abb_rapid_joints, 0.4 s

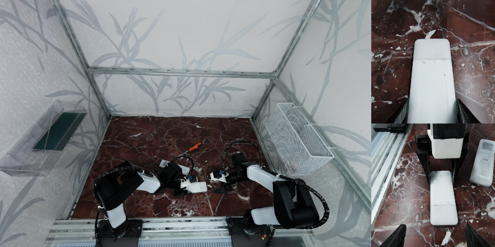R joints 7 80 33 -38 -54 -83, 179 -142 83, -7 81 -58, 100 6 -2, 70. L joints -49 101 33 20 25 26, 185 -26 19, 6 -74 -67, -100 -9 0, 52. Camera -117 42 894, 66 -5 -75, -2 -100 5
T_ROB_R: MoveAbsJ [7.3,80.2,33.1,-38.4,-54.5,-82.9], vmax, fine, tool0;
T_ROB_R: g_MoveTo 70.1;
T_ROB_L: MoveAbsJ [-49.2,101.1,33.5,20.4,25.0,26.3], vmax, fine, tool0;
T_ROB_L: g_MoveTo 52.2;

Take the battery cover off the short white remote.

T_ROB_R: MoveAbsJ [14.5,83.4,27.6,-17.2,-52.9,-68.8], vmax, fine, tool0;
T_ROB_R: g_MoveTo 69.6;
T_ROB_L: MoveAbsJ [-48.7,102.3,32.9,15.9,26.2,28.1], vmax, fine, tool0;
T_ROB_L: g_MoveTo 41.6;
